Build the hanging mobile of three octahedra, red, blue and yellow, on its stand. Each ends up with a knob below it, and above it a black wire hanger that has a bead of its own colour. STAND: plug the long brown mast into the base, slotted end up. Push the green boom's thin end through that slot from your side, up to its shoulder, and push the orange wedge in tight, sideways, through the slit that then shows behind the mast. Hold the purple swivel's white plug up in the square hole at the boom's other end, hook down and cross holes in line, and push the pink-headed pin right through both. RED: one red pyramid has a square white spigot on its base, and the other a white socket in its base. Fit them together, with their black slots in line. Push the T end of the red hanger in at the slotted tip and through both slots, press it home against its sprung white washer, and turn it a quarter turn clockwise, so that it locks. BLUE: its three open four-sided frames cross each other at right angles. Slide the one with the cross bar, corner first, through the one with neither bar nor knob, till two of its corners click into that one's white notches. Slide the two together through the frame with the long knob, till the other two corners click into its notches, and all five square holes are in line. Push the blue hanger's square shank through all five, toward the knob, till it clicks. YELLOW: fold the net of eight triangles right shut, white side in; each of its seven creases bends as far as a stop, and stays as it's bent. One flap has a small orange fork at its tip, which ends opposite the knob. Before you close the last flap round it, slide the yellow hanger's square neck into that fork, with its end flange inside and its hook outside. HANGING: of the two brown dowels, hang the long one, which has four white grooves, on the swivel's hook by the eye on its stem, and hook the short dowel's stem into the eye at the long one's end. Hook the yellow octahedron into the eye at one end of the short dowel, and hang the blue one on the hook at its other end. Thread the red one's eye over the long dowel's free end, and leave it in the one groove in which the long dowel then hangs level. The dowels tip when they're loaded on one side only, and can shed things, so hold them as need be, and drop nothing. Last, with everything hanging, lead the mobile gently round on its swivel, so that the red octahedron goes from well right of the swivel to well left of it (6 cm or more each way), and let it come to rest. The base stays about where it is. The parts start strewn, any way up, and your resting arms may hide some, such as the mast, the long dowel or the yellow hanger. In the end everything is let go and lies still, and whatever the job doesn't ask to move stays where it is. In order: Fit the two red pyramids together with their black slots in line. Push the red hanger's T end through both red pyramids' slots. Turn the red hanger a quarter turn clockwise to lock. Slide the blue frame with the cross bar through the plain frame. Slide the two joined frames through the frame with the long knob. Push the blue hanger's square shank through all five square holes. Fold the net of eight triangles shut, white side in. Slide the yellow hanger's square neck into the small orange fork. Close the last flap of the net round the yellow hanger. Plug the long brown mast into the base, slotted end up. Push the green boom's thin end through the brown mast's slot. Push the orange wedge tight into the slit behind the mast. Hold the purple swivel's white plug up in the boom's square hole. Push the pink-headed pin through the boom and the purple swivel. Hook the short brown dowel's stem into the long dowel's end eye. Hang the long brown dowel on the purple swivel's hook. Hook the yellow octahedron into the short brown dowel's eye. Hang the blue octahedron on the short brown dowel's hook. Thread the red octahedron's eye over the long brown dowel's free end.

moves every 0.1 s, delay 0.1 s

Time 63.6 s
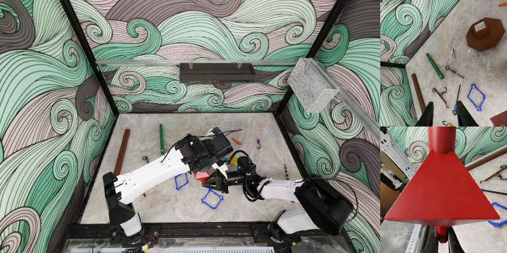C549 R512676326402513487495548587012 L502644354487566574571558460031

L498520531494478481500
L497520531494478482500
L496521531494478483500
L498511524498483486500
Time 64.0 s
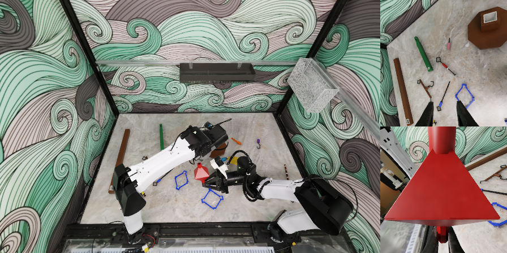C549 R512676326402513487495548587012 L499656361481578560584544469031

L497512524498483487500
L495514525497483487500
L496509523499486489500
L492515526497484490500
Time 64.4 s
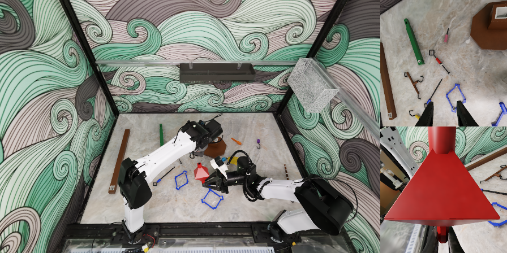C549 R512676326402513487495548587013 L497665365481586547592532479031

L492517526496483489500
L495512523498486491500
L491515525498484491500
L491516525497482490500
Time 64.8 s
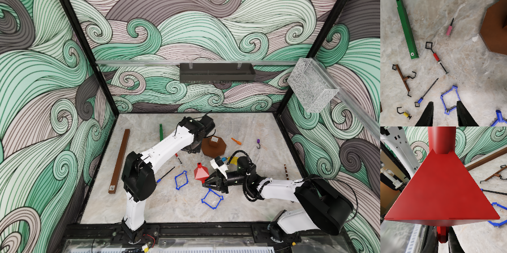C549 R512676326402513487495548587013 L494674370481592534597524490031

L488521527495479489500
L484526529493477489500
L483526527493477489500
L484524525494478489500
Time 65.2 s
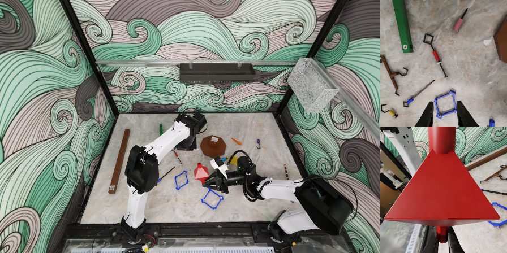C549 R512676326402513487495548587013 L489684375484597519599515507031

L485522523494478489500
L486519522495479490500
L489512519498484492500
L491509517499486493500
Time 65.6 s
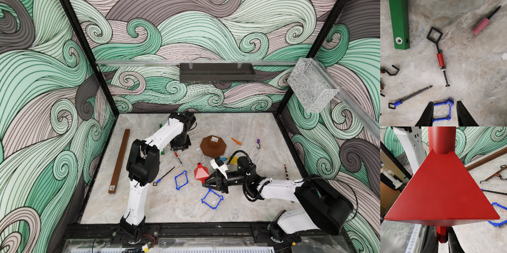C549 R512676326402513487495548587013 L484694378492600504596507526031

L492506516500488495500
L490508515499488496500
L489508515499489497500
L490505514500490498500
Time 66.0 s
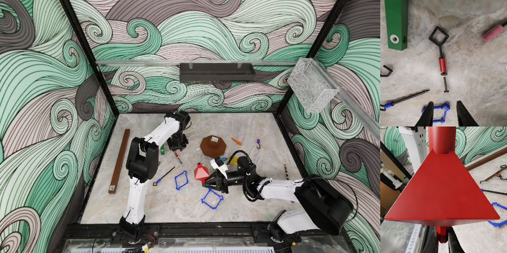C549 R512676326402513487495548587013 L482698380499600497593502537031

L491502514501492499500
L491501514501493499500
L490502514501493499500
L489502514501492500500
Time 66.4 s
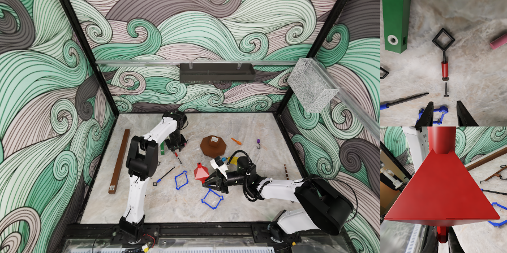C549 R512676326402513487495548587013 L481701381503600493590500543031

L491500513502494501500
L493498512503496502500
L494496511504497502500
L494495511504498502500
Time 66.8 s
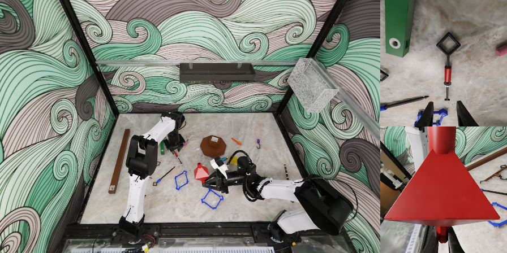C549 R512676326402513487495548587013 L480703381505600492588500547031

L493495511504498503500
L493495510504498503500
L493496509503498503500
L493498506502498503500
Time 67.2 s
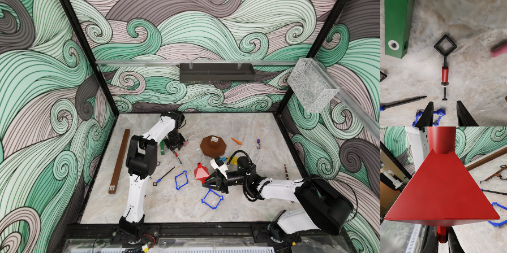C549 R512676326402513487495548587013 L480702383506600493588498547031

L495499504501499503500
L496501501
L498501500
hold
